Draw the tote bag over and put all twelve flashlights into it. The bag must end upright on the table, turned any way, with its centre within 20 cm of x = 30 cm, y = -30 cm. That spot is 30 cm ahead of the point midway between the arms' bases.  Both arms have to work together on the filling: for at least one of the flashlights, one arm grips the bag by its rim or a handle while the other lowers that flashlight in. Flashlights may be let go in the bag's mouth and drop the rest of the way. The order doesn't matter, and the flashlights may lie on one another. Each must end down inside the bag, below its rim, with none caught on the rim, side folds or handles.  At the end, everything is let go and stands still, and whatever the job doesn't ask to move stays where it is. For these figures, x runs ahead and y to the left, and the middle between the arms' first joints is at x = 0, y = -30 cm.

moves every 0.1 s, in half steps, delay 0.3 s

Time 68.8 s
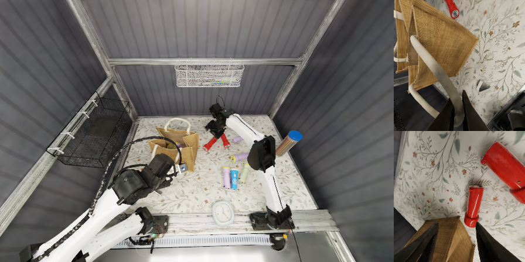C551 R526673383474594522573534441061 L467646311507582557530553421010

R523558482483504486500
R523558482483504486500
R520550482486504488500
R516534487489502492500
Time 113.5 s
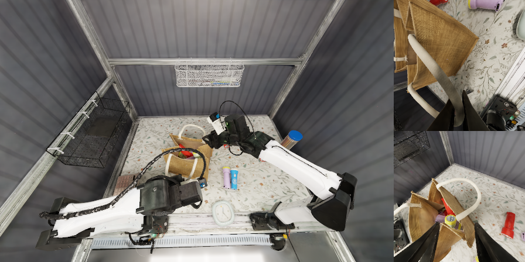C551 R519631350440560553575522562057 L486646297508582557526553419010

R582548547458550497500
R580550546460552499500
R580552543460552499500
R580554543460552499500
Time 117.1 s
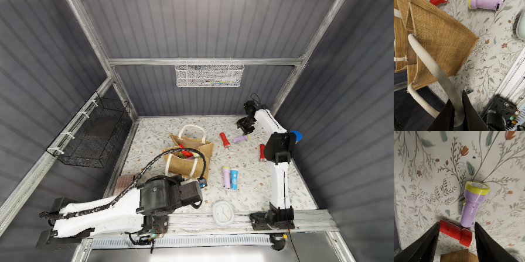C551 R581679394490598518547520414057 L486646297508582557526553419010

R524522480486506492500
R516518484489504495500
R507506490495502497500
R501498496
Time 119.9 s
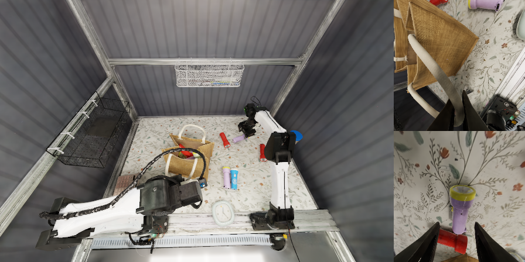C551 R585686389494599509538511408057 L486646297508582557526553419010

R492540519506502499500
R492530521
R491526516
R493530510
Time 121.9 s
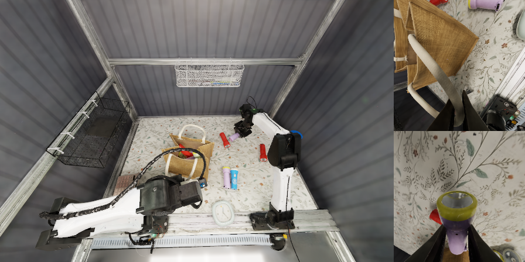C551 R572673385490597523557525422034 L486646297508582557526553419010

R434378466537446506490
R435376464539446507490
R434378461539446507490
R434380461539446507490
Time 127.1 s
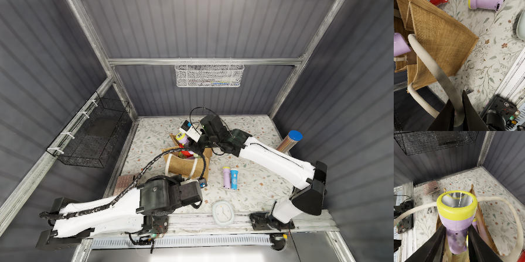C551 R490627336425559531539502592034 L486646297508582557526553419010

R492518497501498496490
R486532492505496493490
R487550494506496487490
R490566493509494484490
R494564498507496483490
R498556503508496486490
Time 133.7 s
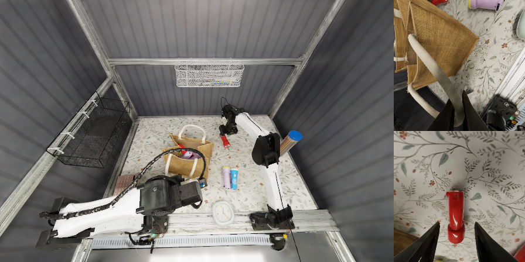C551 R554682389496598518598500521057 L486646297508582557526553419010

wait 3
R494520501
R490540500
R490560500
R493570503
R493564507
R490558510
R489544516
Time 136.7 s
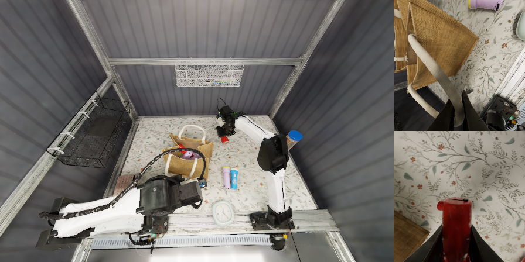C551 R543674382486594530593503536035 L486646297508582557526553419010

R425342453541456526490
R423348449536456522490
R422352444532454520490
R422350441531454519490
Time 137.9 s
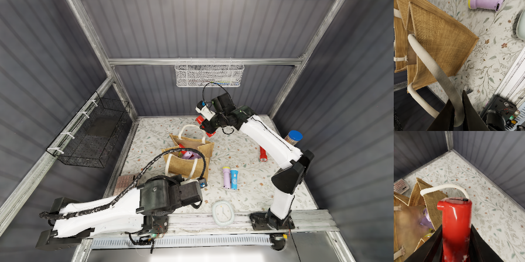C551 R508627361444572540560502580035 L486646297508582556526553419010

R438426435525464527490
R428430428527460531490
R429442426528460529490
R432450433531462529490
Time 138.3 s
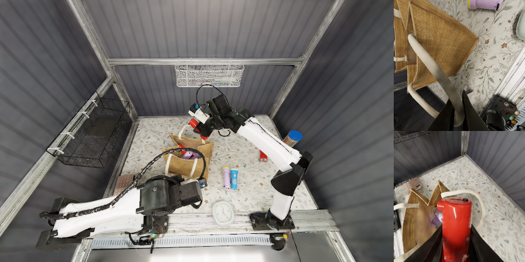C551 R500625355436569535549502587035 L486646297508582556526553419010

R442466436532464520490
R449476437532466513490
R463484448531472507490
R478486458529478503490
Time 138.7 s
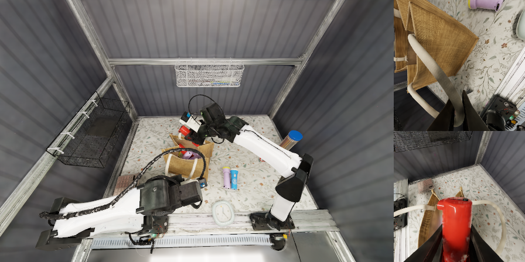C551 R489628344427563527533499594035 L486646297508582556526553419010

R492488473528484502490
R500470486523490506490
R503466492520494509490
R503464495518494510490
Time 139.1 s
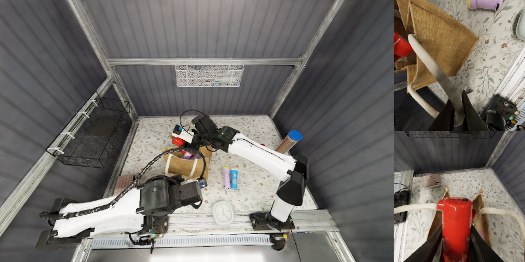C551 R483636337427564522521491597035 L486646297508582556526553419010

R503468492518494510490
R504468491516494509490
R504468491515494510490
R503464492515494510490
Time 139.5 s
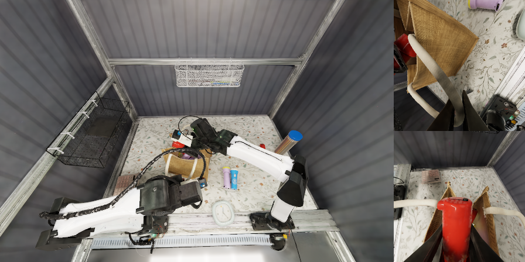C551 R483639336428565523520488597035 L486646297508582556526553419010

R503462492515496510490
R500460493515496510490
R501456491514496512490
R502452494514496512490
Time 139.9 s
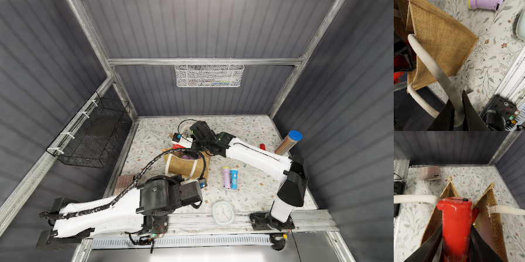C551 R483643336429566523518486597035 L486646297508582556526553419010

R503450495512496514490
R503446495512496514490
R505448493511496512490
R505446493511496512490
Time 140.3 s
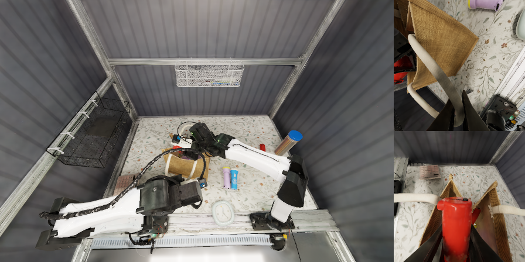C551 R483644335429566524518485597035 L486646297508582556526553419010

R503452495509496511490
R500468497507496507490
R498490499
R498508499
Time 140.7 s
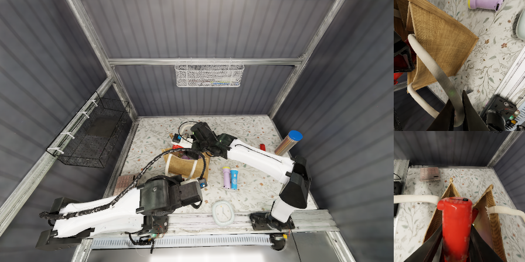C551 R484638335426562526518482597035 L486646297508582556526553419010

R498510499
R498510499
R500510500
R500510500
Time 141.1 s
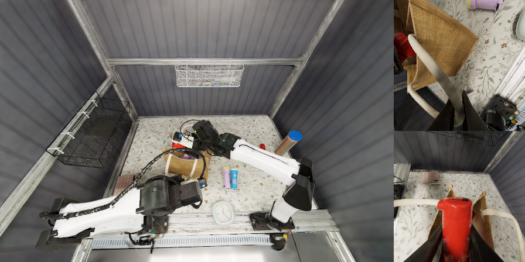C551 R483636335425560526518480596035 L486646297508582556526553419010

R500510500
R499510502
R500510503
R500510503
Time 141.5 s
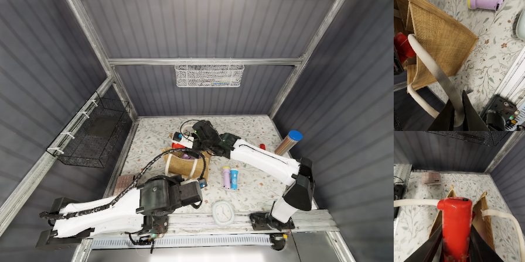C551 R483636335424560526517480597035 L486646297508582556526553419010

R500508503
R502506501
hold
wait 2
R500498500500500500523
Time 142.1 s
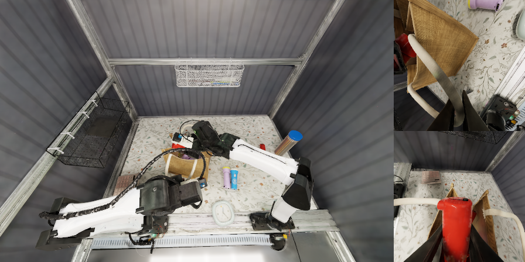C551 R483637335425561525517481597035 L486646297508582556526553419010

R500498500500500500523
R500498500500500500521
hold
hold
hold
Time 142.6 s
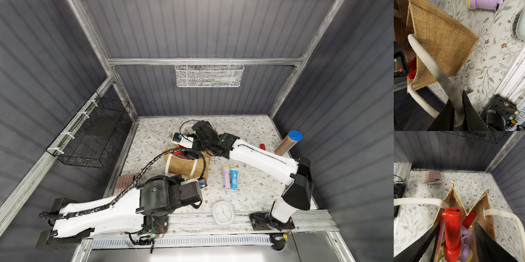C551 R483637334425561525517481597057 L486646297508582556526553419010

hold
hold
hold
hold
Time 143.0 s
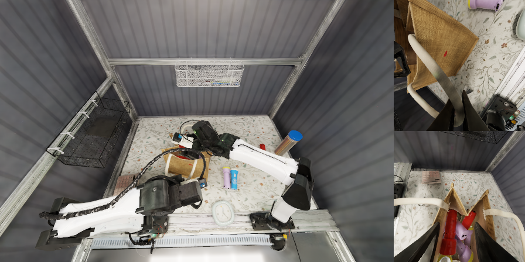C551 R483637334425561525517481597057 L486646297508582556526553419010

R526484494488508499500
R553472491478516500500
R552470488478516500500
R571462486473522501500
R581464481467528499500
R593474479460532499500
R599480476456536496500
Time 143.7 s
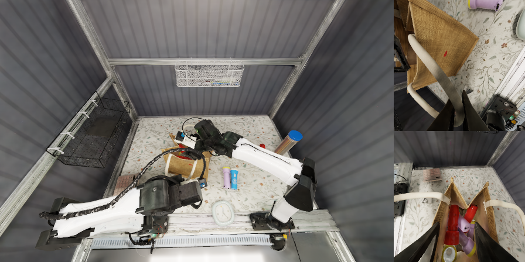C551 R489636333428565523522490597057 L486646297508582556526553419010

R599490474455538495500
R598500471453540494500
R595512469451540493495
R592520469452542491495
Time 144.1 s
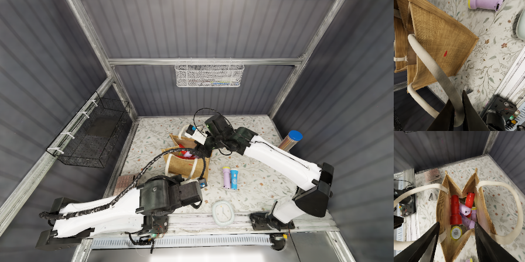C551 R502631332432570523538506592057 L486646297508582556526553419010

R588532468452542488494
R583536468453542487500
R579544470453544487495
R578546469456544486500
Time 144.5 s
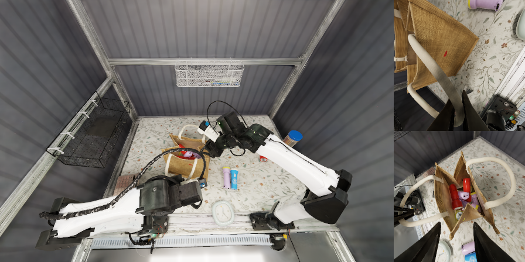C551 R514631330438576521555522580051 L486646297508582556526553419010

R574554471458546483500
R569556470461546483500
R567566474463546479500
R566574475466548476500
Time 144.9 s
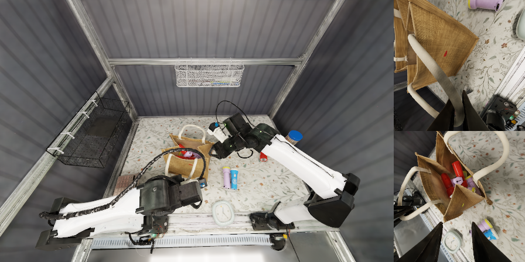C551 R524636327447583516571533562047 L486646297508582556526553419010

R562580477468548473500
R558586480470548469500
R557592481473546469500
R553600483475544466500
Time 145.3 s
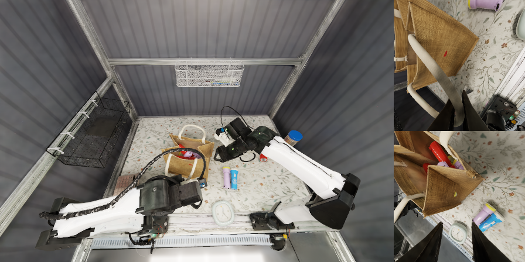C551 R531646324458590511585535540047 L486646297508582556526553419010

R550608481476542464500
R546608486480540462500
R536576491488530472500
R531566490492526473500
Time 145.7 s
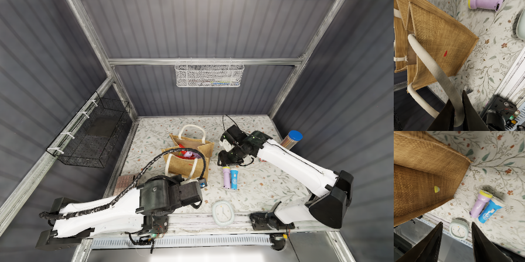C551 R537659321471596505595527518047 L486646297508582556526553419010

R528560491496524475500
R531566487494524474500
R531554487494518477500
R530546489496516478500
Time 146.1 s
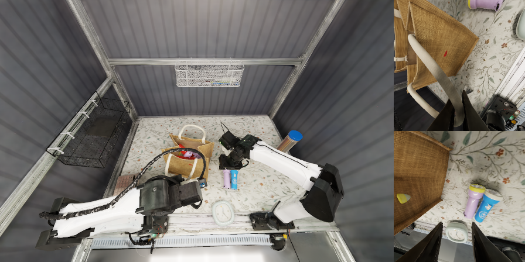C551 R540668320483598502598517503047 L486646297508582556526553419010

R527540489497514481500
R526542487497512481500
R527544485497510481500
R527538485497508481500
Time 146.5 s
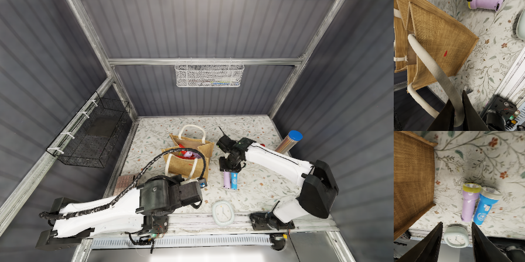C551 R542674320489599501599511495047 L486646297508582556526553419010

R526536487498508482500
R526534487498508482500
R527536485497508481500
R526530487497506483500
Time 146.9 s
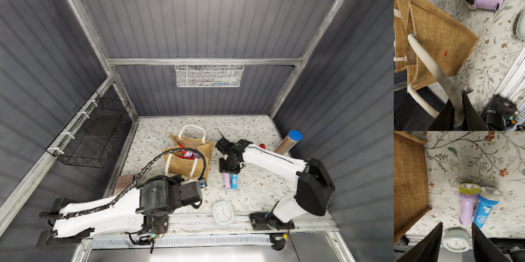C551 R543678320493600500599507491047 L486646297508582557526553419010

R524524487498504486500
R524518487498504486500
R524516487499502487500
R524516487498502486500
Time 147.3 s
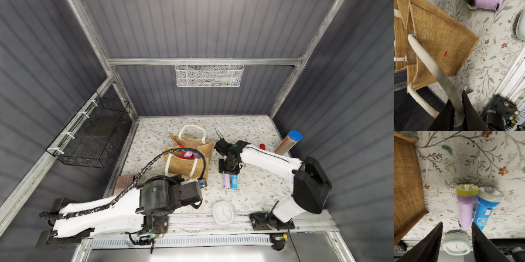C551 R543680320495600499599505488047 L486646297508582557526553419010

R524516487498502486500
R521514488498500489500
R515510489499500492500
R510504492
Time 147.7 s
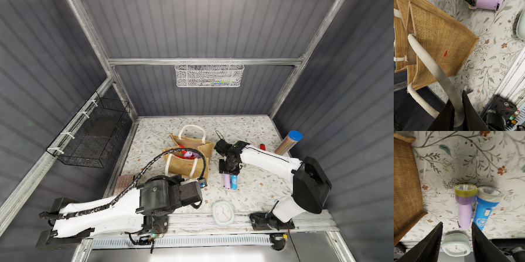C551 R544681319497600500599503487047 L486646297508582557526553419010

R505500496
R502498497
hold
hold
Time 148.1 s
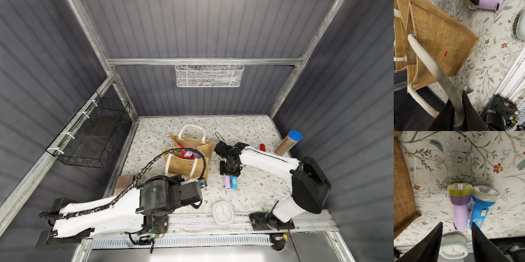C551 R546682318501600499599499487047 L486646297508582557526553419010

hold
hold
hold
R497520500499496502500
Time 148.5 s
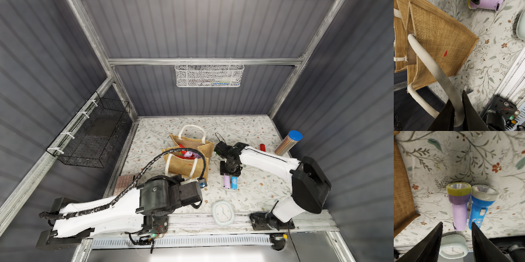C551 R546682318501600499599498487047 L486646297508582557526553419010

R496540499499492502500
R494560501499492502500
R491570506500492503500
R486552512504494505500
R484530516504496508500
R483512517506496509517
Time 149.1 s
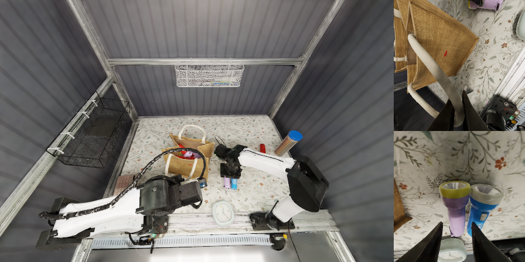C551 R548690316504600496599496489047 L486646297508582557526553419010

R486506512505496506517
R490506508504496505509
R494506505
R494506505
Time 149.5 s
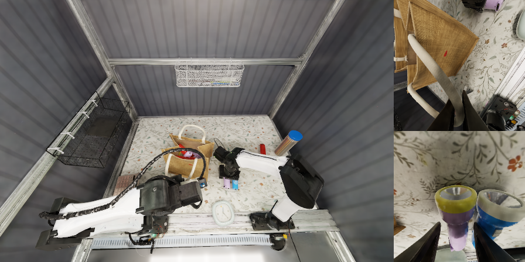C551 R547693317502600498599497489063 L486646297508582557526553419010

R494504505
R495514504500498503494
R497526500499498502494
R496530502
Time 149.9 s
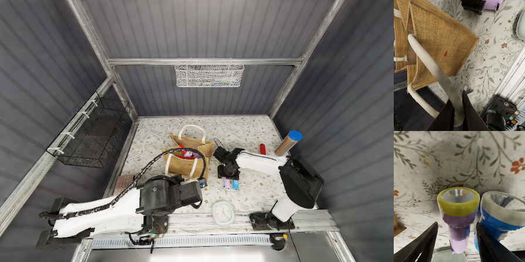C551 R546693318501600499599499490063 L486646297508582557526553419010

R494526505
R492514509500500503460
R494506505500502503460
R498506503500502500461
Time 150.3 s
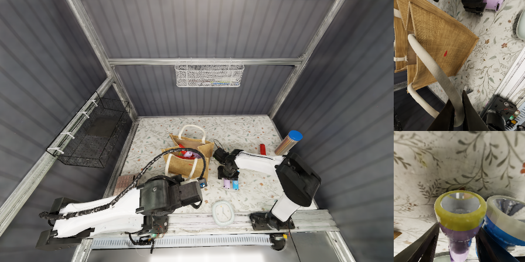C551 R546697318502600498600498491057 L486646297508582557526553419010

R499504502498502499466
R499504502498502499466
R499504502498502499466
R494460505505496506490
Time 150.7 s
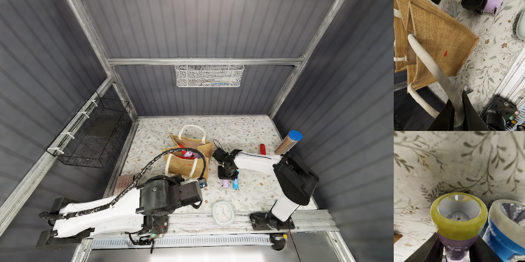C551 R545697318501600499600499492035 L486646297508582557526553419010

R487416508514488512490
R478386514523478519490
R469364520532472527490
R464372521538468529490
R467388519538466526490
R467398516539464525490
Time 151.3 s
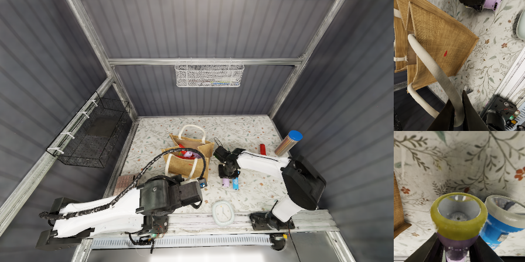C551 R543687320494600506600507498035 L486646297508582557526553419010

R466398520543464525490
R462394523547466528490
R460392526548466529490
R459394527549468527490
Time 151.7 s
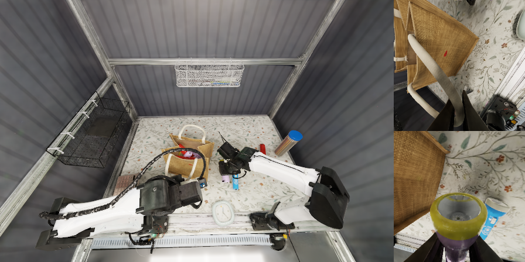C551 R540674321481596519597516516035 L486646297508582557526553419010

R458394529552468527490
R457390531554470528490
R457384534557472527490
R456380535558472528490
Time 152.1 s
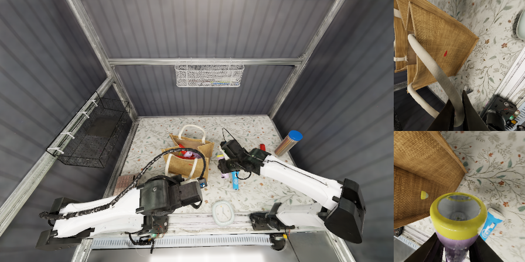C551 R535662323466588533591522534035 L486646297508582556526553419010

R455378537561474528490
R453374540563474529490
R450368541565476529490
R443364543565476529490
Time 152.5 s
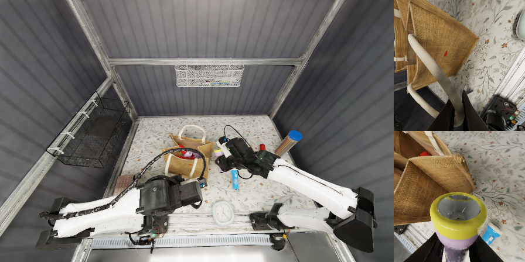C551 R530651327454576545584521551035 L486646297508582556526553419010

R438360544567476530490
R424354547566474531490
R436374536551480528490
R425370538551478528490
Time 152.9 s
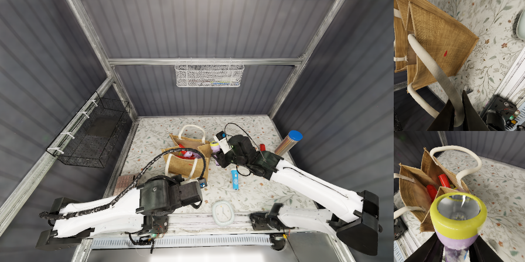C551 R524640332443561555576513564035 L486646297508582556526553419010

R419372536548478529490
R406372537548474529490
R401386534543474525490
R402400529538474519490
